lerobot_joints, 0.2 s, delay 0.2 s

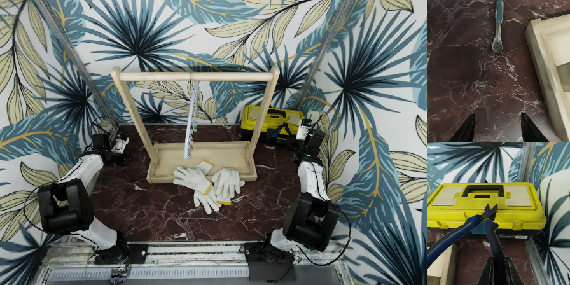R joints -24 84 63 -4 -16 -5, 437 -452 242, 90 -11 -43, -14 -99 -3, 13. L joints 14 93 65 -29 12 22, 404 365 112, 54 -9 -84, -20 -98 -3, 51. Camera -107 -60 888, 62 -2 -78, -1 -100 2
{"right_j1.pos": -24.1, "right_j2.pos": 84.4, "right_j3.pos": 63.0, "right_j4.pos": -4.0, "right_j5.pos": -16.4, "right_j6.pos": -5.0, "right_grip.pos": 14, "left_j1.pos": 13.7, "left_j2.pos": 93.4, "left_j3.pos": 64.7, "left_j4.pos": -28.7, "left_j5.pos": 12.4, "left_j6.pos": 22.0, "left_grip.pos": 56}

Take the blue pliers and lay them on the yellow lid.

{"right_j1.pos": -16.2, "right_j2.pos": 94.9, "right_j3.pos": 74.8, "right_j4.pos": -2.4, "right_j5.pos": -5.4, "right_j6.pos": 2.3, "right_grip.pos": 0, "left_j1.pos": 11.3, "left_j2.pos": 102.8, "left_j3.pos": 71.2, "left_j4.pos": -20.6, "left_j5.pos": 14.8, "left_j6.pos": 19.6, "left_grip.pos": 51}
